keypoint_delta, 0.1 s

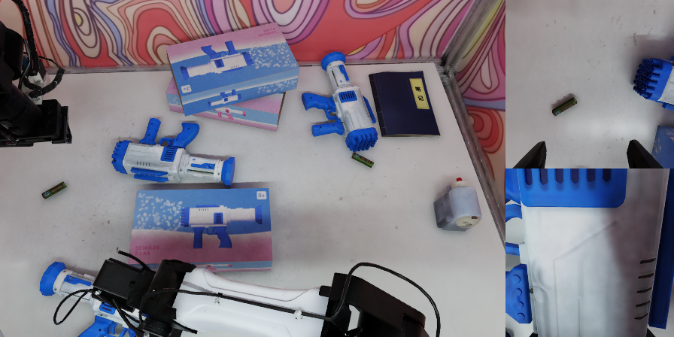R -138 755 127, -19 98 6, 29 0 96, 58. L -363 638 415, -2 98 20, 99 0 11, 65. Camera 795, 1 87 49, 100 -2 0

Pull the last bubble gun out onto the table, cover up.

R486492508493495545469495467 L500500500505500500496500500
